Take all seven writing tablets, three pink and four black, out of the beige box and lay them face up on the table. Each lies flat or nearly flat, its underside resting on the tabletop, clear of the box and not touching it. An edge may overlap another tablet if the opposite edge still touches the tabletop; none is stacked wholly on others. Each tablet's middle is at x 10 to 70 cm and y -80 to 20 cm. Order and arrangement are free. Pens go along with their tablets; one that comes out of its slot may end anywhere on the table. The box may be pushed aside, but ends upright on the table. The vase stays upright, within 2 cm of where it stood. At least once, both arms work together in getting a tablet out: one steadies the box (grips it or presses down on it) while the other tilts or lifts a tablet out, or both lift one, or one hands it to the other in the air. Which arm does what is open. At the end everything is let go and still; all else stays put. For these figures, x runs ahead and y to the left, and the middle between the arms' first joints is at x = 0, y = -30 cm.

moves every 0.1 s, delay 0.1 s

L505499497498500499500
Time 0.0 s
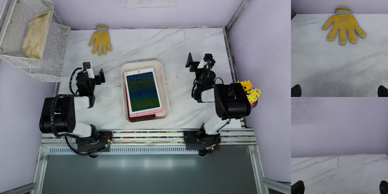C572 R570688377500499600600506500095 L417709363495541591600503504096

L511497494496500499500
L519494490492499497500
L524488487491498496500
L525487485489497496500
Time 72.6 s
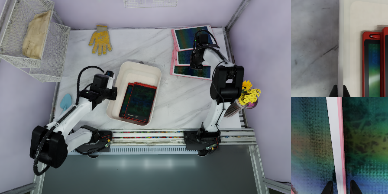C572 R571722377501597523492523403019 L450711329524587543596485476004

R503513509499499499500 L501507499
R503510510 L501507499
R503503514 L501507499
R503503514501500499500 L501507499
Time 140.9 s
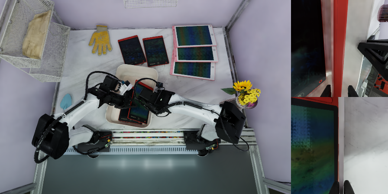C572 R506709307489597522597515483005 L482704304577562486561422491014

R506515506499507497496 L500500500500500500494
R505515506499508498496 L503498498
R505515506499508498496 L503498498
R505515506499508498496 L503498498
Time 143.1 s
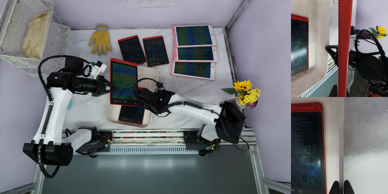C572 R506709307489597522597515483005 L462662316584553512553415503005

R505515506499507498496 L478495533498474500496
R505515506499507498496 L478500538499473500496
R505515506499507498496 L478509541499471501496
R505515506499507497496 L476514545499470501496
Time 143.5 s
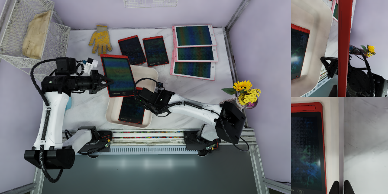C572 R506709307489597522597515483005 L459660322583550526547413516005

R505515506499507498496 L475517548500468502496
R505515506499507498496 L473516552502467503496
R505515506499507498496 L472516553503466503496
R505515506499507498496 L472514553505465503496
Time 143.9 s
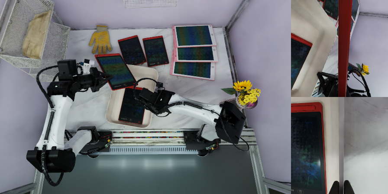C572 R506709307489597522597515483005 L455667332576549542538413532005

R505515506499507497496 L471514553506464502496
R505515506499507498496 L471512552506464502496
R505515506499507498496 L469510552507463502496
R505515506499507498496 L468510552508463502496
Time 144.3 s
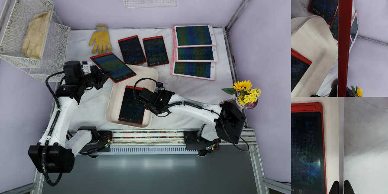C572 R506709307489597522597515483005 L452676343563550560525414545005

R505515506499507498496 L466514551508462501496
R505515506499507498496 L464515549508462501496
R505515506499507498496 L461513547509461502496
R505515506499507498496 L459510545510461502496
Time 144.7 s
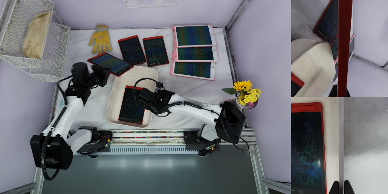C572 R506709307489597522597515483005 L449684351549550571513415551005

R505515506499507498496 L456509541511460503496
R505515506499507497496 L453510537511460504496
R505515506499507498496 L446510531512460506496
R505515506499507498496 L440509527512460508496
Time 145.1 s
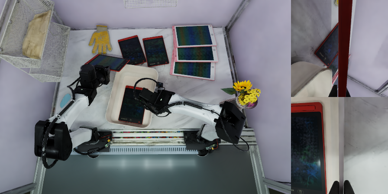C572 R506709307489597522597515483005 L443694360526550583498415552005

R505515506499507498496 L434507520513462512496
R505515506499507498496 L432504515513464515496
R505515506499507498496 L441497511512471514496
R505515506499507498496 L453503509511477511496
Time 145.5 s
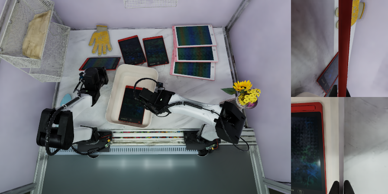C572 R506709307489597522597515483005 L434701362506548587493413548005

R505515506499507498496 L463507508510482509496
R505515506499507498496 L470511506508485508496
R505515506499507498496 L472509505507487508496
R505515506499507497496 L473501506508487507496
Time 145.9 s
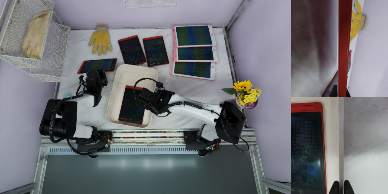C572 R506709307489597522597515483005 L430709363498547588493412547005

R505515506499507498496 L473499506509488507496
R505515506499507498496 L473500505507488507496
R505515506499507498496 L474499503506488507496
R505515506499507497496 L474501502504488507496
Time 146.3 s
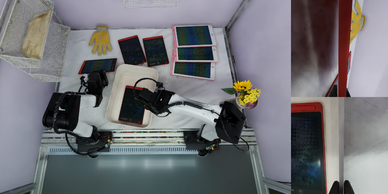C572 R506709307489597522597515483005 L430711364498543590493410542005

R505515506499507498496 L474503501503488507496
R505515506499507498496 L474505500503488507496
R505515506499507498496 L474508499502488507496
R505515506499507497496 L474509498501488507496
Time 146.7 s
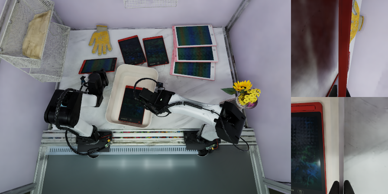C572 R506709307489597522597515483005 L430712365498540592493408540005

R505515506499507497496 L475508498500488506496
R505515506499507498496 L475507497499488506496
R505515506499507498496 L475506496499488506496
R505515506499507498496 L475506496499488506496
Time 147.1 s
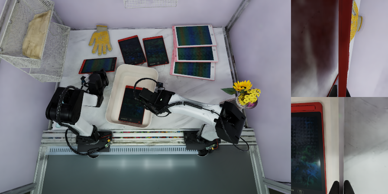C572 R506709307489597522597515483005 L430712365497539592493408539005

R505515506499507497496 L475506496499488506496
R505515506499507497496 L475506496498488506496
R505515506499507498496 L476505496498489505496
R505515506499507498496 L479504496498490505496
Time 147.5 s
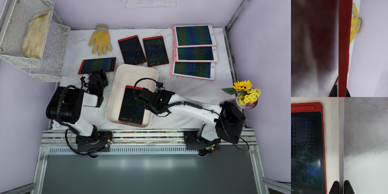C572 R506709307489597522597515483005 L427713365493539592493408538005

R505515506499507497496 L485503497499492504496
R505515506499507497496 L491502498499495503496
R505515506499507498496 L495501499500497502496
R505515506499507498496 L498500500
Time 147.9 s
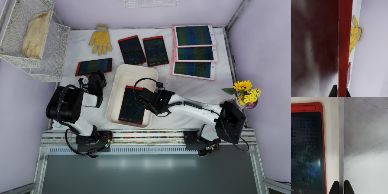C572 R506709307489597522597515483005 L424714364487540591494408539005

R505515506499507497496
R505515506499507497496
R505515506499507498496
R505515506499507498496
R505515506499507498496
R505515506499507497496
R505515506499507497496
R505515506499507498496
R505515506499507497496
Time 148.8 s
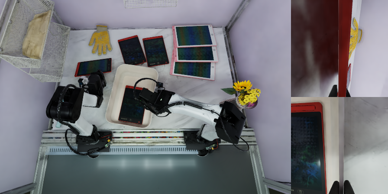C572 R506709307489597522597515483005 L423714364485540591494408539005

R505515506499507497496
R505515506499507498496
R505515506499507497496
R505515506499507497496
R505515506499507498496 L501499499494500499530
R505515506499507497496 L501499498488500498530
R505515506499507497496 L501503497482500496521
R505515506499507498496 L502505497480500495500
